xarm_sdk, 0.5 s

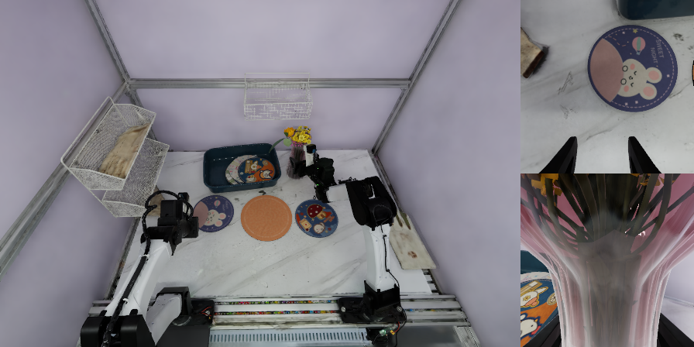R 586 -130 121, 90 41 -13, 41 -91 -3, 75. L 262 305 115, 56 -1 -83, 0 -100 0, 43. Camera -131 58 877, 64 -1 -77, -2 -100 0
right.set_servo_cartesian([586.4, -130.0, 120.9, -167.8, -82.6, 12.4])
right.set_gripper_position(692)
left.set_servo_cartesian([261.9, 304.9, 115.3, 179.7, -34.3, 0.1])
left.set_gripper_position(394)

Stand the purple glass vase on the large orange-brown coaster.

right.set_servo_cartesian([587.8, -129.2, 142.7, -172.9, -86.5, 17.5])
right.set_gripper_position(634)
left.set_servo_cartesian([261.9, 304.9, 115.1, 179.6, -34.2, 0.2])
left.set_gripper_position(385)
